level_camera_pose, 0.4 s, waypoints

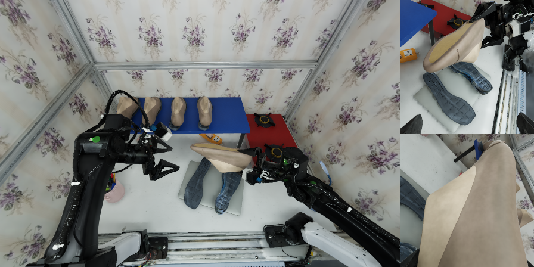R 160 552 322, -85 28 45, 4 -81 58, 86. L -90 455 278, 83 52 21, 36 -22 -91, 94. Camera 789, 1 76 65, 100 -1 0
R540638330415528545504419558086 L477614319583552521536478409094

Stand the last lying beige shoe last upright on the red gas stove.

R531634329403510520496404527045 L479612318586548517532475409095
